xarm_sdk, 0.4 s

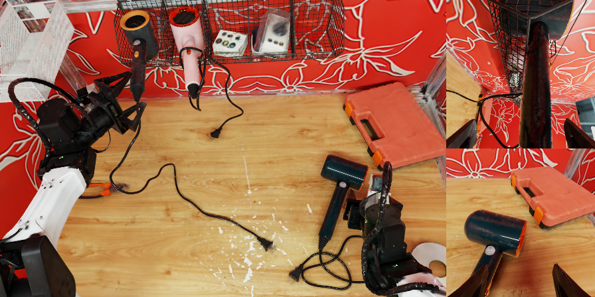R 335 -284 97, 88 -16 -45, -15 -99 6, 68. L 510 270 316, 81 -59 -6, 8 2 100, 94. Camera 14 -15 860, 52 11 -85, 4 -99 -10
right.set_servo_cartesian([334.6, -283.9, 96.9, 172.4, -63.2, -1.8])
right.set_gripper_position(604)
left.set_servo_cartesian([510.2, 269.7, 315.6, 93.2, 3.7, 54.2])
left.set_gripper_position(828)

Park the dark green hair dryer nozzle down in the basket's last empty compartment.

right.set_servo_cartesian([290.9, -224.2, 93.1, 178.9, -53.1, -21.4])
right.set_gripper_position(602)
left.set_servo_cartesian([385.2, 289.9, 386.6, 90.3, 0.5, 57.2])
left.set_gripper_position(830)
